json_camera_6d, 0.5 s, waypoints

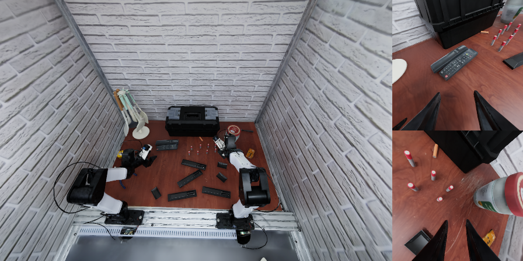R 190 126 977, -3 0 100, 74 -68 2, 32. L -305 168 975, 49 -24 84, 80 51 -32, 60. Camera 932, -1 -64 -77
{"right": {"position": [0.190, 0.126, 0.977], "rotation": [-0.677, -0.736, -0.022, 0.736, -0.677, 0.022], "gripper": 0.032}, "left": {"position": [-0.305, 0.168, 0.975], "rotation": [0.347, -0.825, -0.446, 0.798, 0.509, -0.321], "gripper": 0.060}}

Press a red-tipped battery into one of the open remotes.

{"right": {"position": [0.172, 0.129, 0.987], "rotation": [-0.917, -0.374, 0.138, 0.398, -0.882, 0.254], "gripper": 0.032}, "left": {"position": [-0.223, 0.176, 0.971], "rotation": [0.473, -0.685, -0.554, 0.419, 0.728, -0.542], "gripper": 0.060}}
